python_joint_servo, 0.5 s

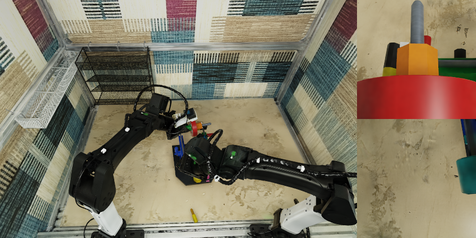R joints 65 85 73 -38 8 75, 197 48 206, 39 51 -77, -10 -80 -59, 40. L joints -27 96 83 -35 30 48, 364 29 221, 29 -70 -65, -96 -17 -24, 22. Camera -147 70 872, 65 -2 -76, -4 -100 -1
right.servo_j([1.137, 1.478, 1.270, -0.670, 0.134, 1.303])
right.gripper.move(0.040)
left.servo_j([-0.463, 1.669, 1.447, -0.611, 0.525, 0.837])
left.gripper.move(0.022)

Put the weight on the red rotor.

right.servo_j([1.561, 1.600, 1.062, -0.725, 0.544, 1.471])
left.servo_j([-0.474, 1.720, 1.391, -0.628, 0.603, 0.891])
left.gripper.move(0.009)
